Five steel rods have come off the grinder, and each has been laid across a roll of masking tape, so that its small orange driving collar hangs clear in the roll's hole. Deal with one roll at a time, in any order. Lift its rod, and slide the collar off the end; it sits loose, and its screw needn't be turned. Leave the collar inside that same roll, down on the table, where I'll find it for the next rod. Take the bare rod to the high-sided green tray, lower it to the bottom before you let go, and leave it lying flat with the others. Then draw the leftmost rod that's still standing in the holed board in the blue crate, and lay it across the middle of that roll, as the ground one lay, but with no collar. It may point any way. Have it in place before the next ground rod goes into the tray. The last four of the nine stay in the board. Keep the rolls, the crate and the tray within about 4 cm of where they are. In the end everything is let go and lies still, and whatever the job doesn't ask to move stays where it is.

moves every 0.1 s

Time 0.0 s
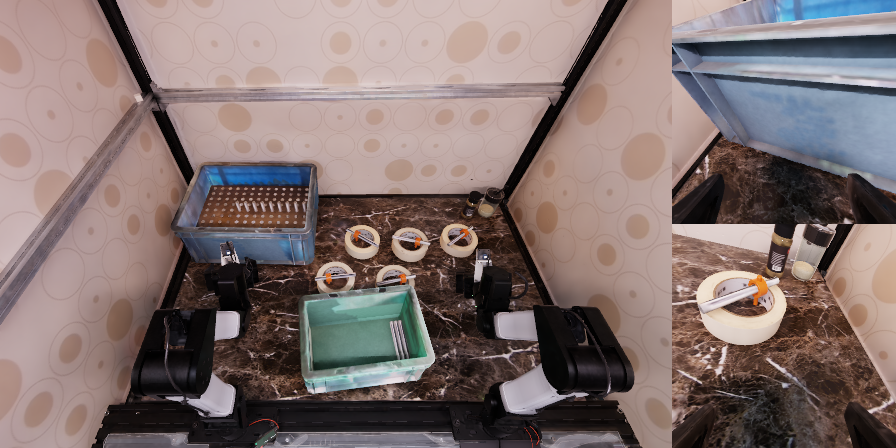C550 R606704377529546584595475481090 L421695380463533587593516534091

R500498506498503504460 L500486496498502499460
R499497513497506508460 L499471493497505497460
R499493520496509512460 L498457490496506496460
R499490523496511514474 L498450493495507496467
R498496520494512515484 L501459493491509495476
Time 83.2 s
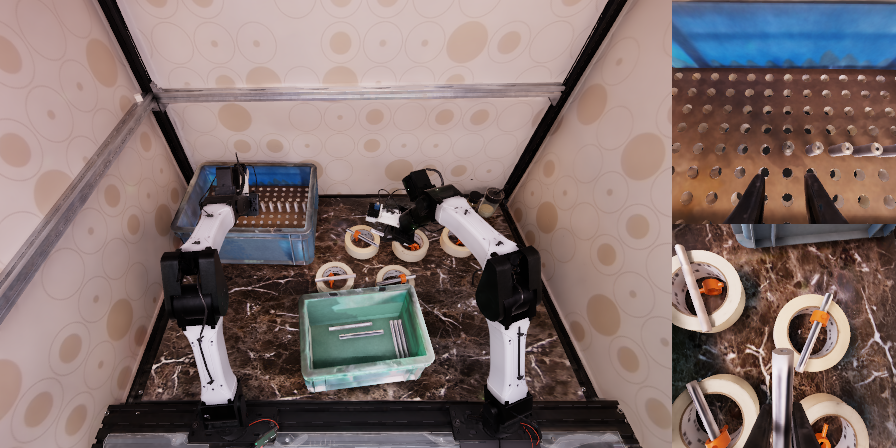C550 R534685393452586519521491597011 L431681426501570572600500499031

R489473458501494494490
R490472458501495495490
R490473458501495495490
R491474457501495495490
R491476457500496495490
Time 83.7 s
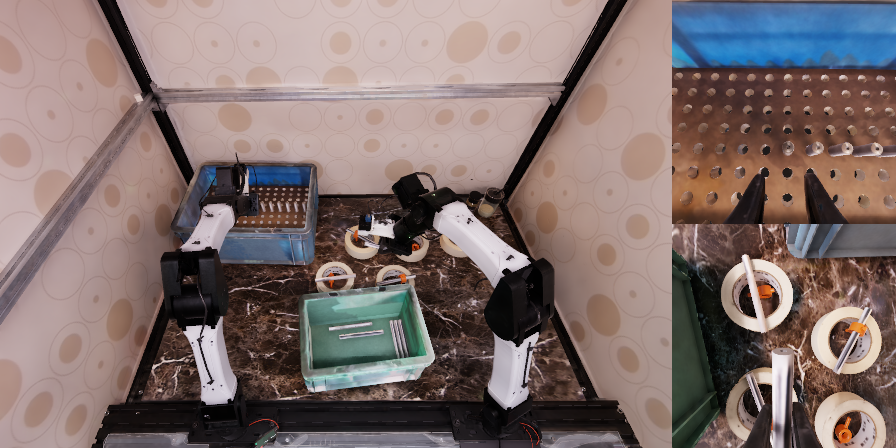C550 R529678377457589513512492599011 L431681426501570572600500499031

R492478456500496495490
R492480456499497495490
R492482455499497495490
R493483456499497495490
R493487455499497495490
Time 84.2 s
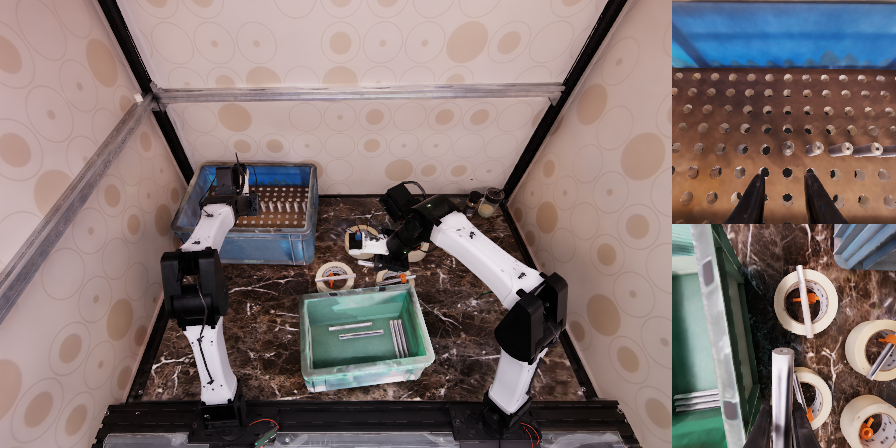C550 R524673360461592506503495600011 L431681426501570572600500499031

R493490455499497495490
R493493455499497495490
R493497456499497496490
R493500457500498497490
R494502461500498497490
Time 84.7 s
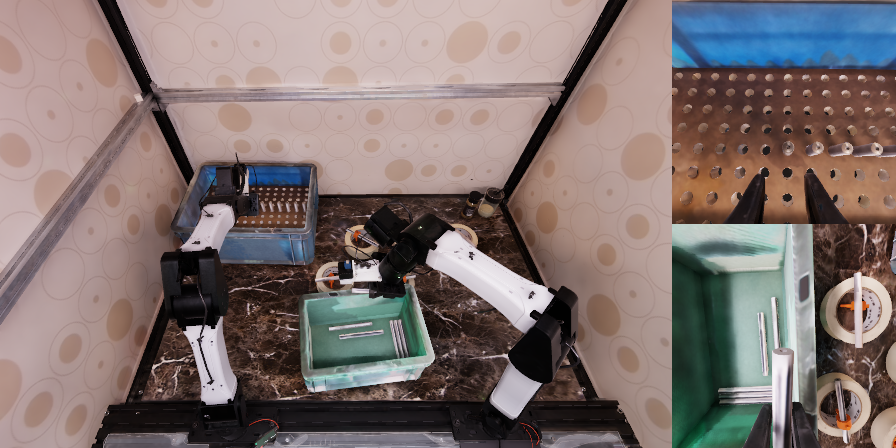C550 R520674341468595499495500600011 L431681426501570572600500499031

R495498474
R494497481502500500490
R495498484502501500490
R495499483502500500490
R495497485
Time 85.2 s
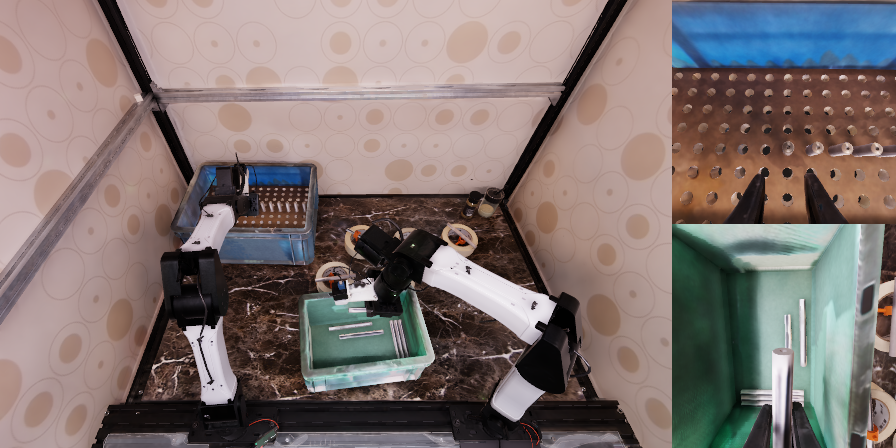C550 R518676332471596495492503600011 L431681426501570572600500499031

R495496489503500502490
R496495492503500502490
R496494493503500502490
R496495493503500502490
R496495492503500502490
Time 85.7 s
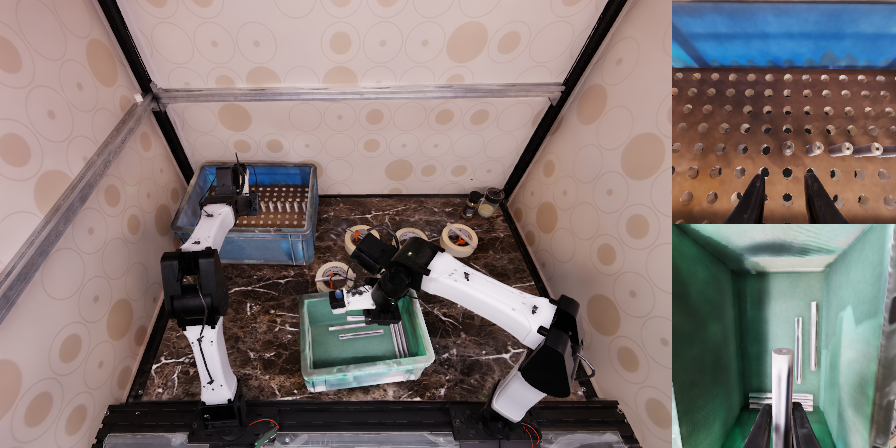C550 R517677328472596494491504600011 L431681426501570572600500499031

R496495493503500502490
R497494496503500502490
R498493499504501502490
R499493500504501502490
R499493500504501502490
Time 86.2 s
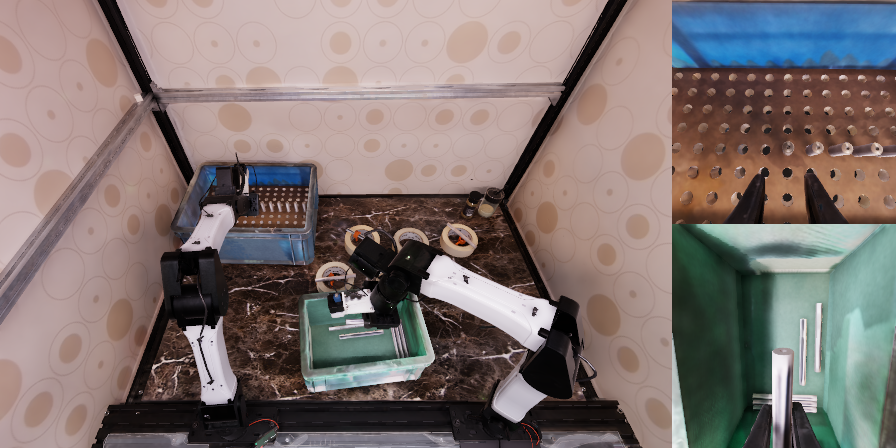C550 R517678326473596494491504599011 L431681426501570572600500499031

R499493500504500502490
R498493501503500503490
R498494501503500502490
R499496501
hold
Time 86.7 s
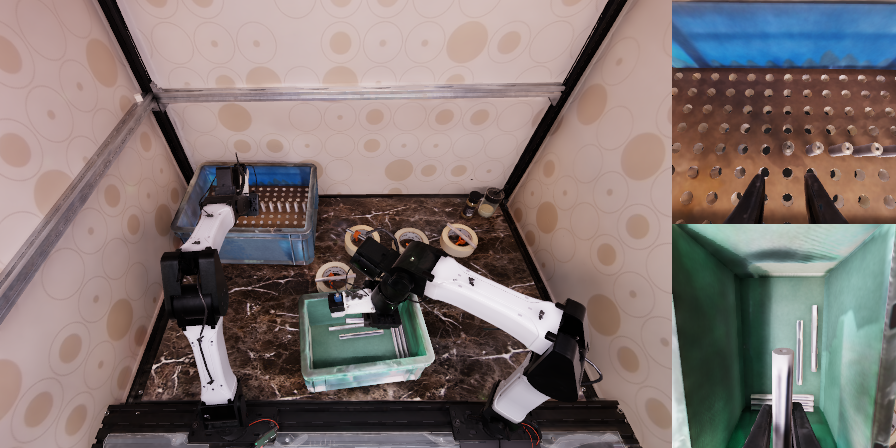C550 R517676326471596496491501600011 L431681426501570572600500499031

hold
hold
hold
R499515501 L500500500500500500490
R499530502 L500500500500501500490
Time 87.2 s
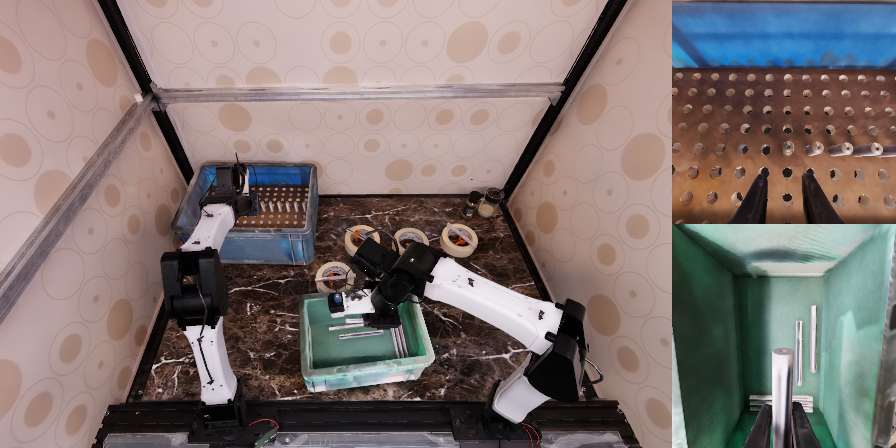C550 R517678326471596497491501600011 L431681426501570572600500499024

R499533502 L500499500500500500494
R497535505
R493534508502500503490
R493531508501500503490
R494534508
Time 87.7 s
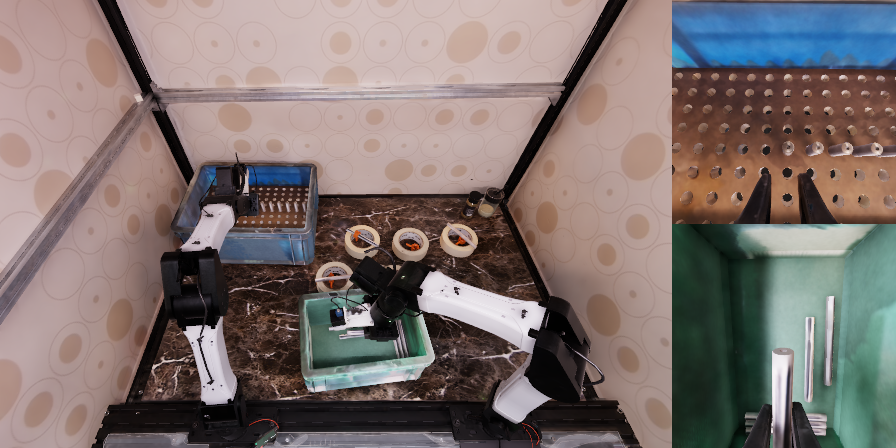C550 R518691325473596495491502600011 L431681426501570572600500499022

R493537509501500503490
R494537507
R495542507
R494544508
R495539507
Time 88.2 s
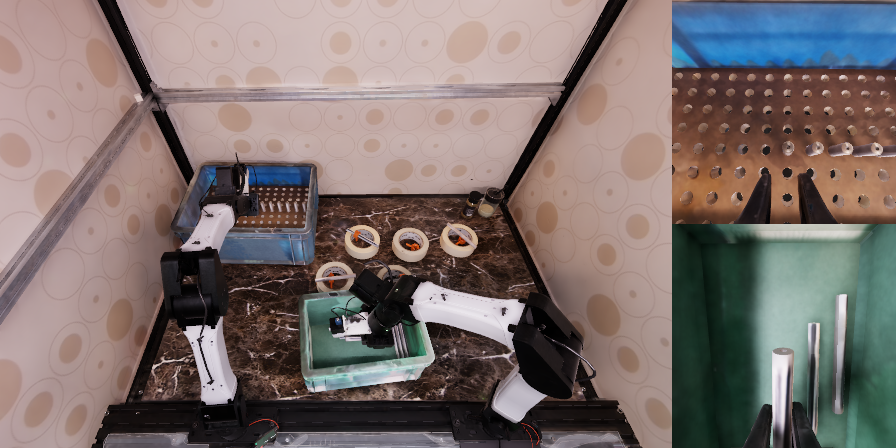C550 R517706326472596497491501600011 L431681426501570572600500499022

R496536506 L501507505
R495531506 L502514510
R496524505 L502514510
R498521504 L502519514
R498517503 L502525516
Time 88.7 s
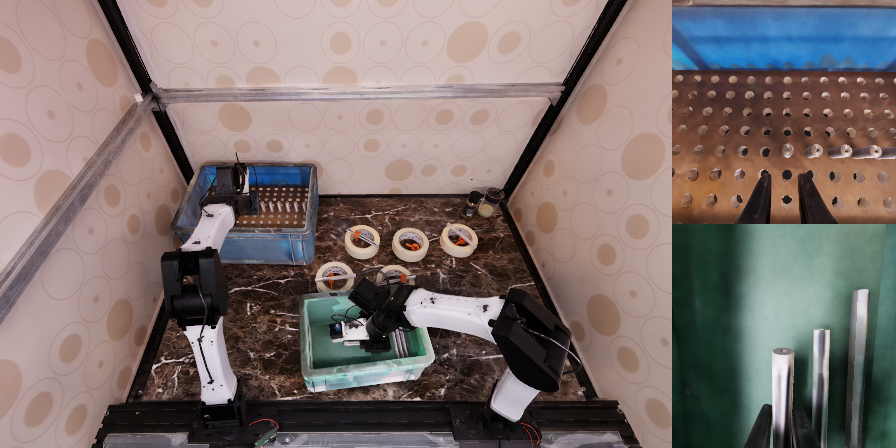C550 R516714327470595498491500600011 L431681427501569573600500498022

R499516503 L502529518
R501515502 L501526515
R502514501 L501522514
R502513500 L501518514
R503513500 L501518516
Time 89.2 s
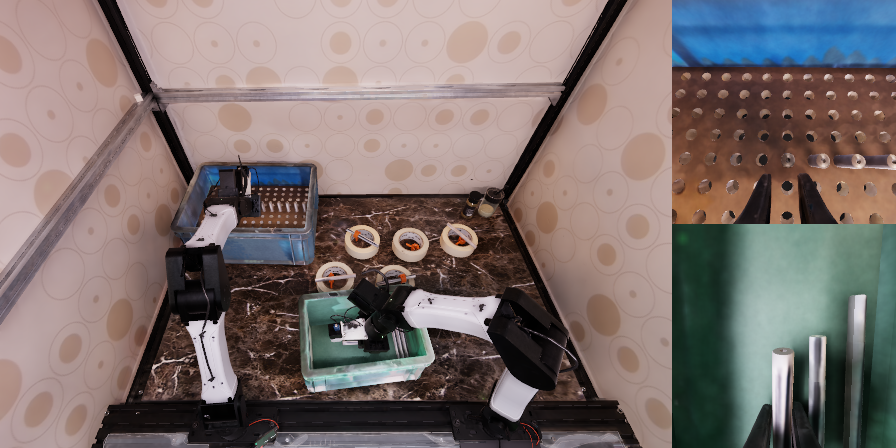C550 R515715328469595499491499600011 L431685429501569572600500498022

R503513499498499498490 L501521515
R504513499498499498490 L501523514
R503513499498499498490 L502523513
R503513500498499498490 L502519512
R503512500498499498490 L502516511
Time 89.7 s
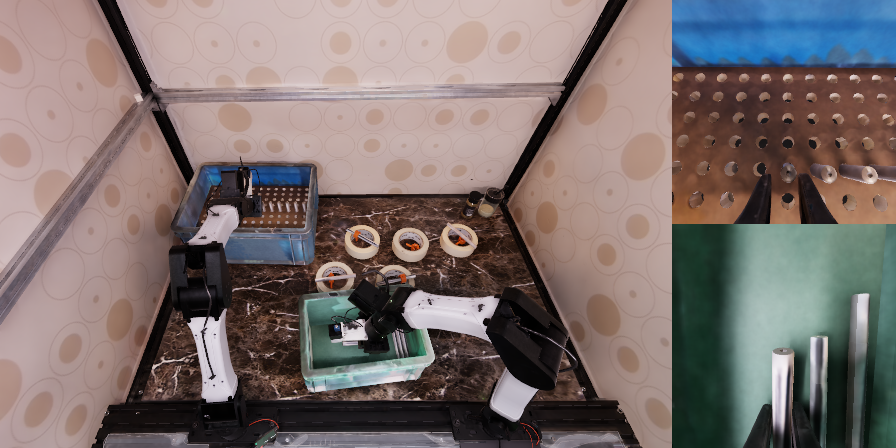C550 R515716328468595499491498600011 L431688431501569572600500498022

R503511500498499497490 L501515509
R504511499497499497490 L501514509
R504511499497499497490 L501516508
R503509500498499498490 L501516508
R503509500498499498490 L501515506
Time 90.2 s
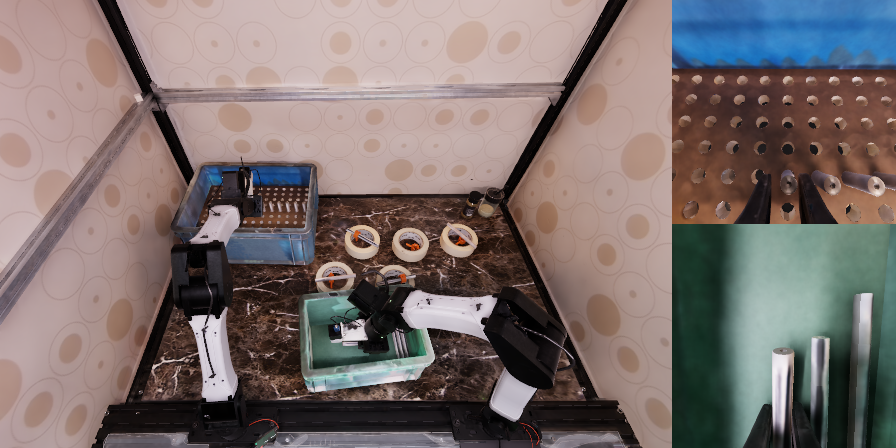C550 R515716328469595498491499600011 L432690433501569572600500498022

R503508499 L501509504
R503508499 L500501502
R503508500 L500496502
R503508500 L500497501
R503508500 L500498500
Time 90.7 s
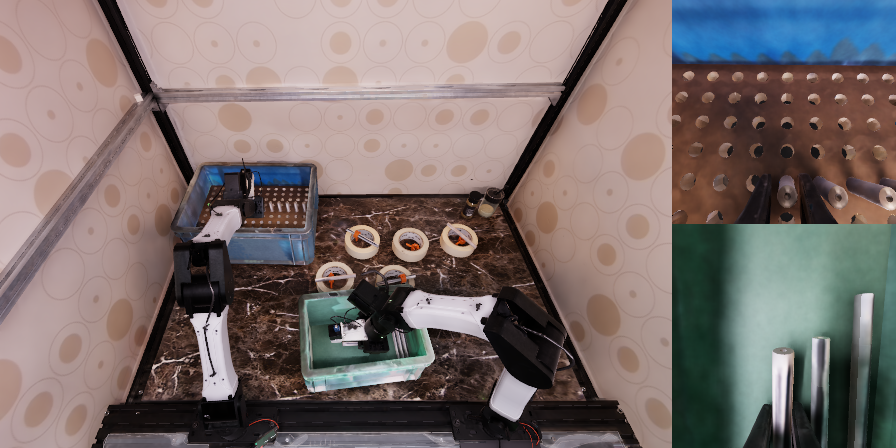C550 R515717328469595498491499600011 L432692434501570572600500499022

R503508499
R503508500
R503508499
R503508499498500498514 L500499499500501500479
R503508500498500498509 L500499499500501500479
R503493500498500498507 L500494498499501500490
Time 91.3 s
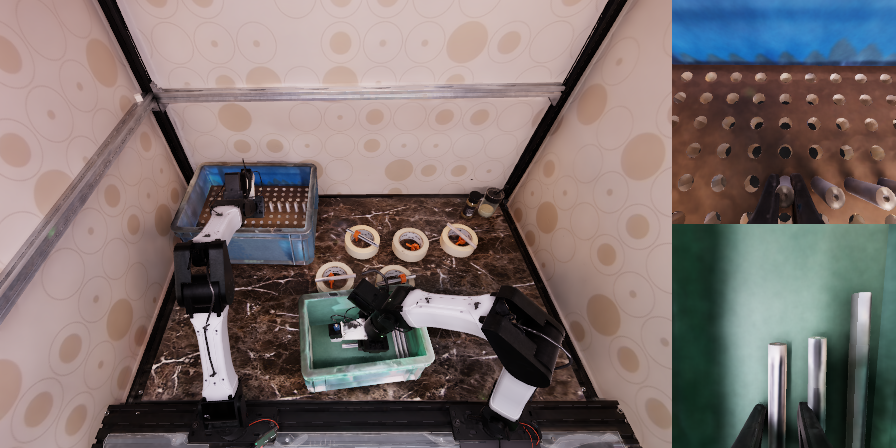C550 R515717328469595498491500600021 L432692434502570572600500498011

R504478497 L499489497499500500490
R504456497 L499477497499500500490
R501435498 L499467497
R500419500502501503500 L499457496499500500490
R502412498502501505500 L500452494
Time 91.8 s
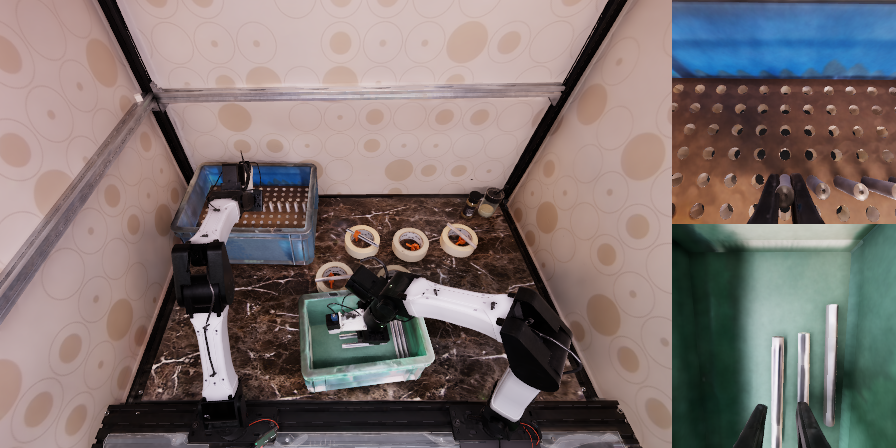C550 R515705329470595496491502600020 L432686434502570571600499498011

R507418504501504511500 L500448493
R509425512498506516500 L500448492
R510433526497508520500 L499449475496502494490
R504435535498508523500 L498455457493503489490
R498444535500505523500 L509465451492504484490
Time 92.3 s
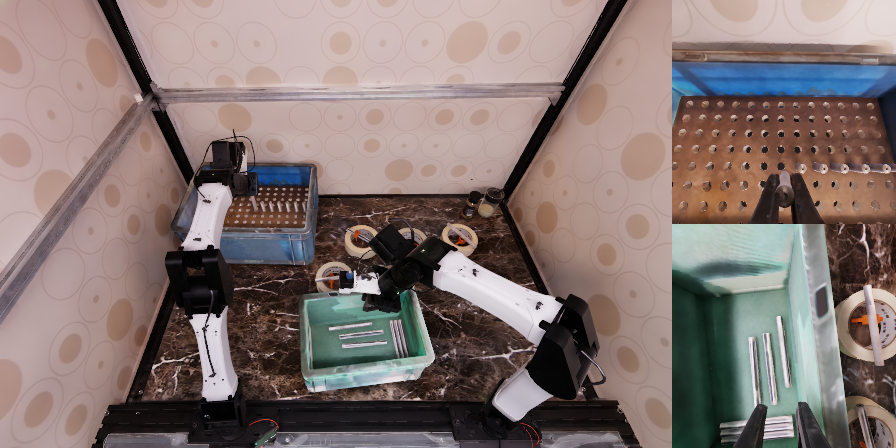C550 R517679341452588501503500600020 L433666430505572569600495497011

R495452532500503521500 L516461452494504481490
R493461530500502520500 L526456458499504480490
R492470521500500515500 L525468469499504484490
R492473523501500515500 L528473472499504483490
R492470527502501516500 L532476474499504482490
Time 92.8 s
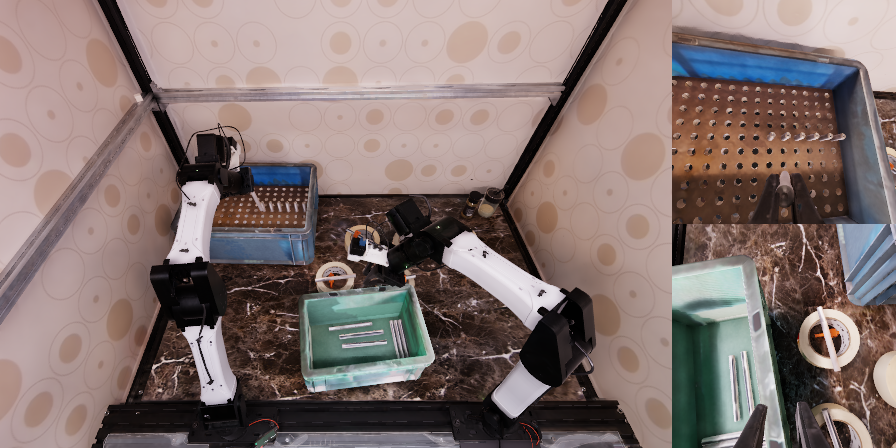C550 R517671353438578503509504600020 L438655419520571568597477496011

R492466536503502518500 L539473472499504480490
R494469528503502515500 L533474476500504484490
R492469528503501516500 L536470476501504483490
R492469529503501517500 L537471476501504482490
R491466538503502518500 L542471474500504480490
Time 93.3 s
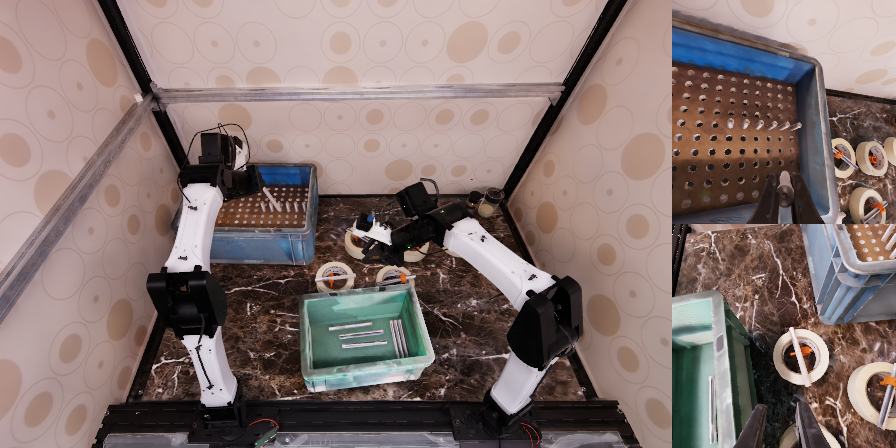C550 R517667365428570506512505599020 L448649413532567567592462494011

R494471529503502515500 L534475479501504484490
R492471529502502515500 L536478481502504483490
R491471529502502516500 L539483483502504483490
R490468538502503518500 L545487481501505481490
R493472530502503515500 L538484486503505484490
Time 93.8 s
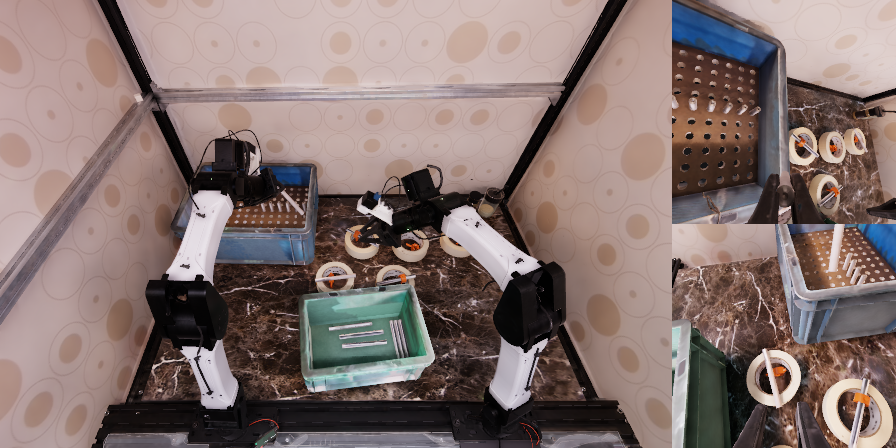C550 R516664381419557511517506598020 L464648407547562562583444494011

R490476529501502514500 L537486487503505484490
R486477530502501515500 L537489488504504484490
R483478535502501516500 L541495487503504484490
R487481529502501514500 L537492488503504486490
R492479517502501510500 L533489490504505487490
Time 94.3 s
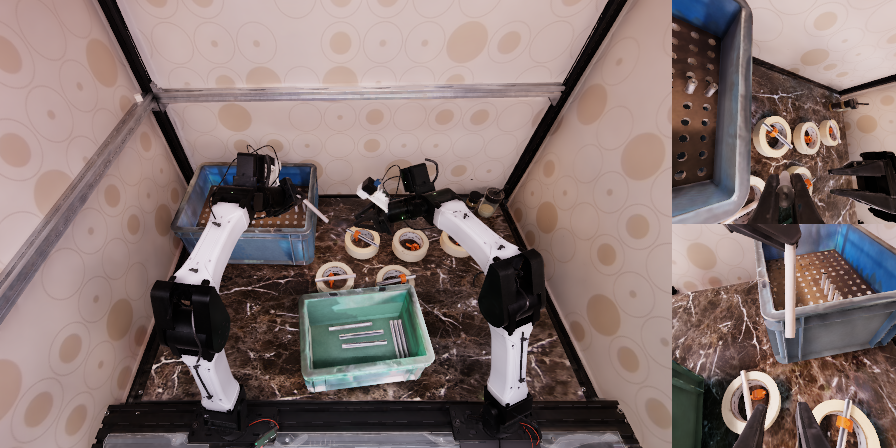C550 R513665393413548512520510598020 L478652403558557559573432493011

R494475506503500508500 L525487492505504488490
R495472502504500506500 L522488491505503489490
R496474501504499505500 L519488492504503490490
R496475500503499505500 L519486491505504491490
R497476499503499505500 L516485492505504492490
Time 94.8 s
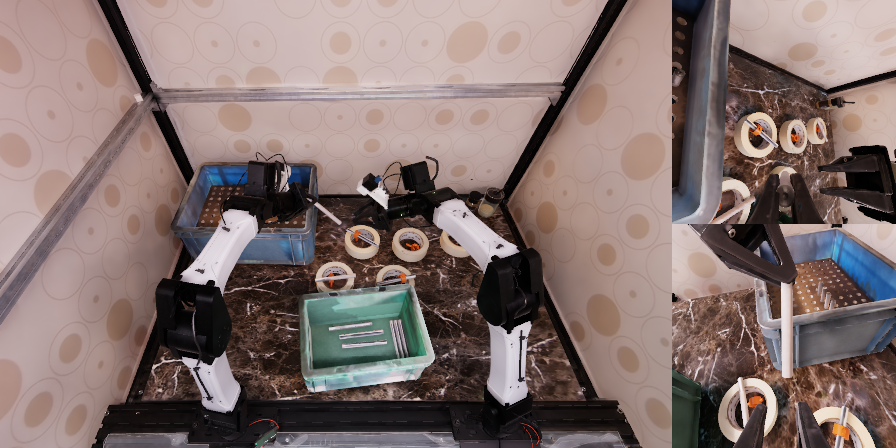C550 R512662395411544513519510598020 L485655402563552558567426493011

R497482499502500504500 L513485491505503493490
R499488498 L512486491504503493490
R500490498 L512486491504503494490
R500491498 L512486491504504494490
R500492497 L510486491504503495490
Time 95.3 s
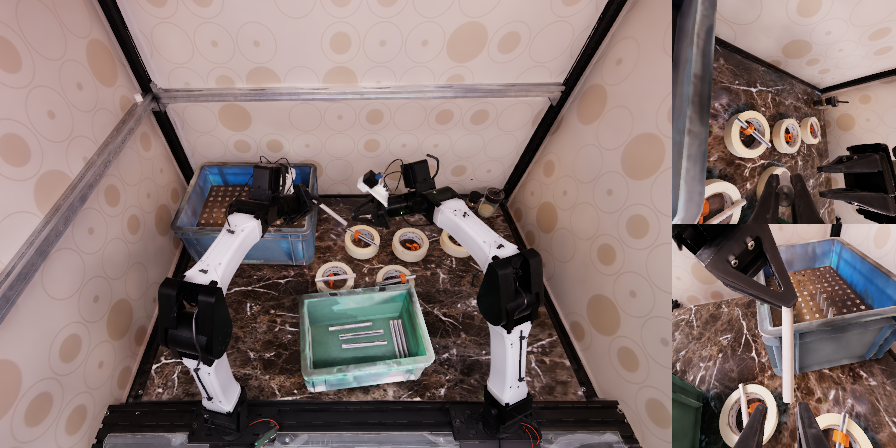C550 R511660395410542513519511598020 L488655402565550557564424493011

R500492497 L507486491504503495490
R501493498 L505486492504503496490
R501496499 L503484492505503497490
L503484492505503497490
R500504500 L503484492505503497490
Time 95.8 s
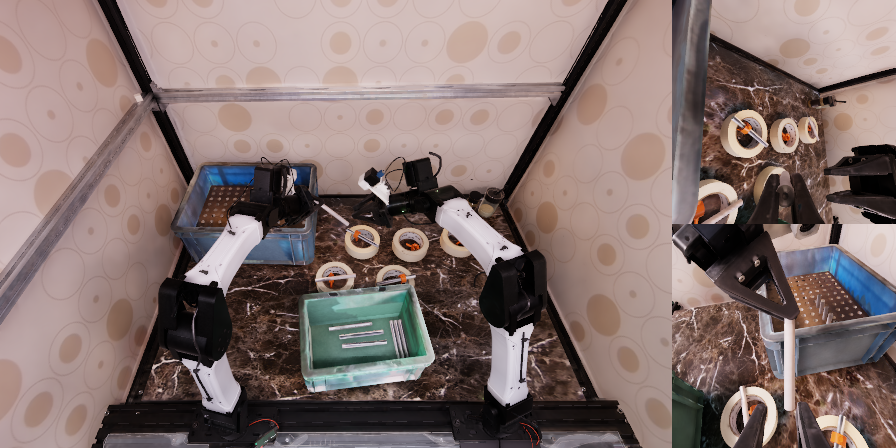C550 R511658395410541514519509598020 L489655401566548557563423492011

R500504500 L503485493504503497490
R500504501 L502490496503502498490
R500504500 L502497498
R500504500 L501503500
R500504501 L500505500
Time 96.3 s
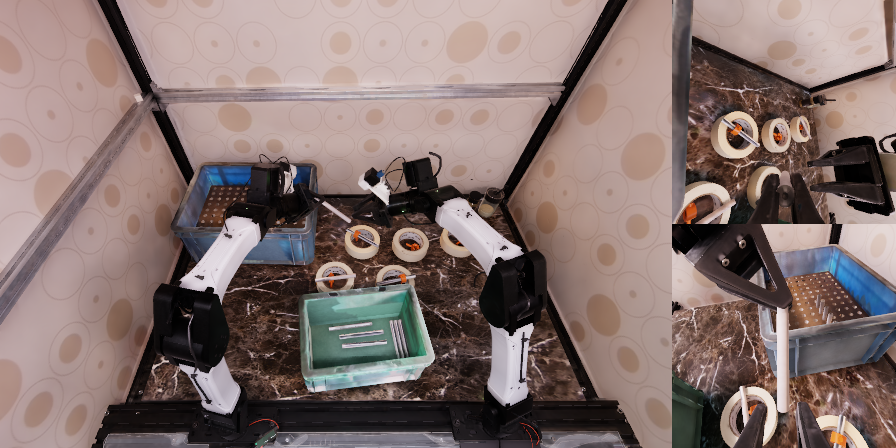C550 R511658395410541514519509598020 L490651400569544558561422488011

R500504501 L500504500
R501504501 L500503500
R500504501 L500502501
R500504500
R500504500
R500503501
